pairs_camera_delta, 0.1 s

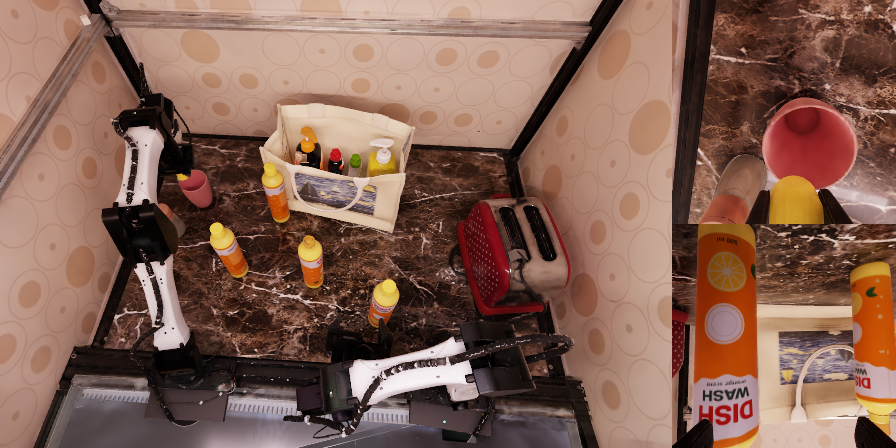R 51 210 811, 10 -50 86, -99 -13 4, 85. L -416 -137 1020, -10 31 95, 98 -12 14, 30. Camera 977, 0 -50 -87

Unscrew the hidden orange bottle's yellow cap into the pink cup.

R: position x=+53 y=+12 z=+6 rotation rx=+0.9 ry=-2.3 rz=-5.9 grip=+1 | L: position x=+9 y=-1 z=+17 rotation rx=+0.1 ry=+4.3 rz=+1.1 grip=-30
